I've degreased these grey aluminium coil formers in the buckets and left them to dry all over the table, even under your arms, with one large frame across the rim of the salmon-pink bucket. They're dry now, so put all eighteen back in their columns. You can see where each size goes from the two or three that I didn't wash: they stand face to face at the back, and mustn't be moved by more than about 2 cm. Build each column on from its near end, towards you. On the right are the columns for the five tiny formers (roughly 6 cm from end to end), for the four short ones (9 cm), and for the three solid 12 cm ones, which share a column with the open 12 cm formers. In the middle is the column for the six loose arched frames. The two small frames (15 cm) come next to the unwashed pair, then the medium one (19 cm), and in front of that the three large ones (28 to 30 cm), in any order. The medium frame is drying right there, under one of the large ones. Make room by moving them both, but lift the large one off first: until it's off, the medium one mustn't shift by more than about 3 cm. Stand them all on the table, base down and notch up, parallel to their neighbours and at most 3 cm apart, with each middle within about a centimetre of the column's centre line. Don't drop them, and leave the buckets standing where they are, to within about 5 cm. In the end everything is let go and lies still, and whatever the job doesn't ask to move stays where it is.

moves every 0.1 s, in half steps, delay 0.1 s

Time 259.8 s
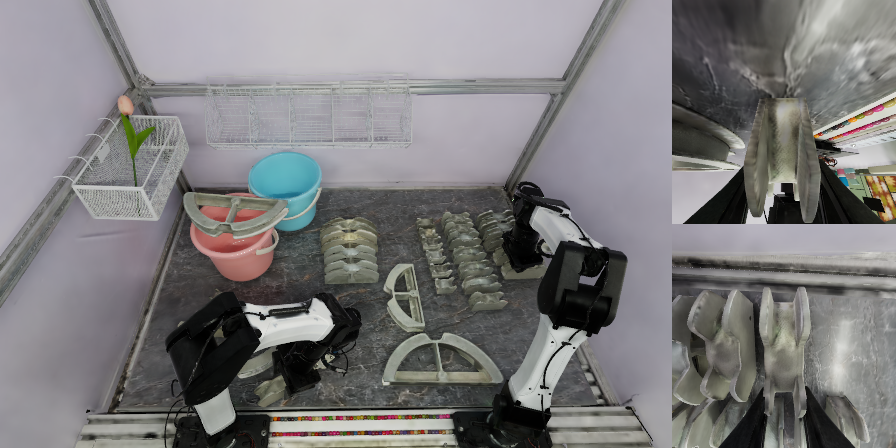C550 R624700378526597503506501400032 L468706302455585475547499412052

R499516506
R499516506
R497514505
R498510504
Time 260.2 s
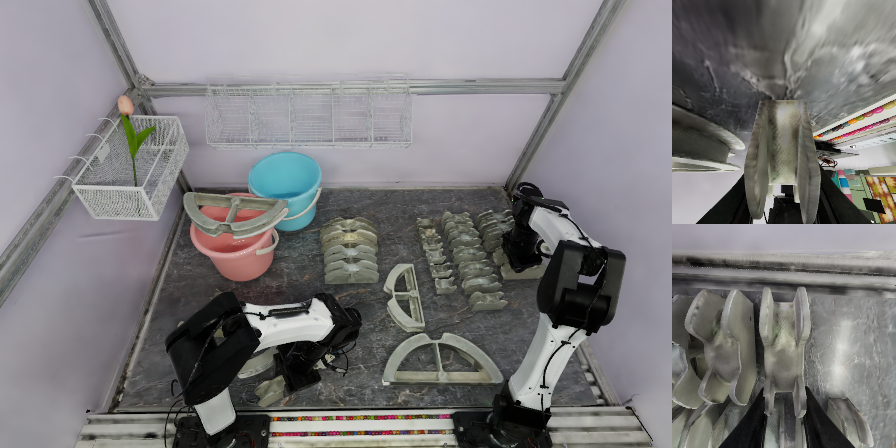C550 R625701379526597503506501400032 L468706302455586475547499412046

R496506503
R497502501
hold
hold
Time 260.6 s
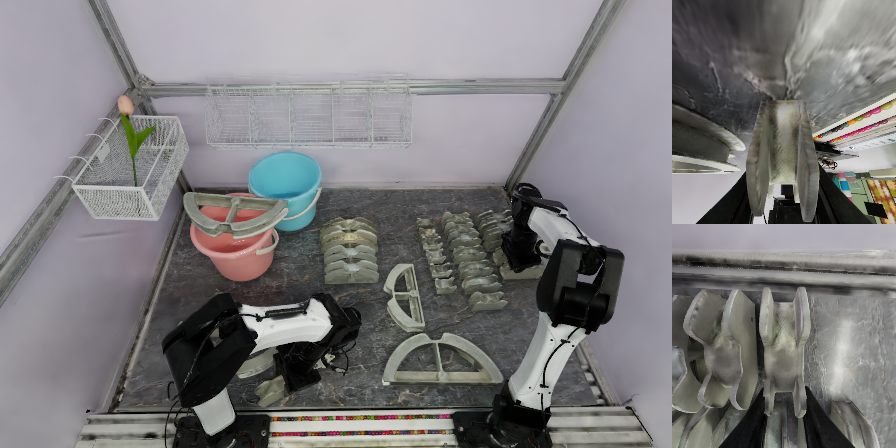C550 R625702379526597503506502400032 L468706303457587476547499412046

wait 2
R498502499499500502514 L497500501500500500460
R498502499500500500510 L497500501500500500460
R499502497500500500508 L495496497498500504470
R497502496 L491492496497500505469
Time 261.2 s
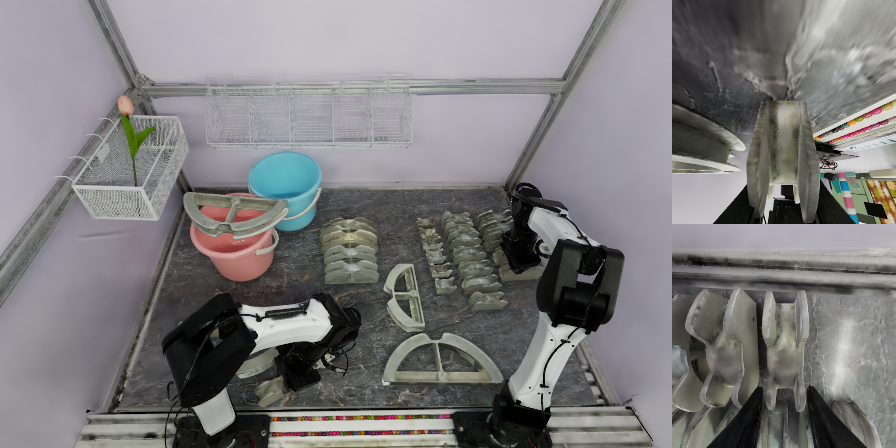C550 R625702380525597504506502400042 L468706303456587476547500412032

R495486493 L487476494496500507469
R488470492 L482462491496500509490
R475442487494494499500 L483440489496498509490
R464414487495490497500 L483420489495496511490
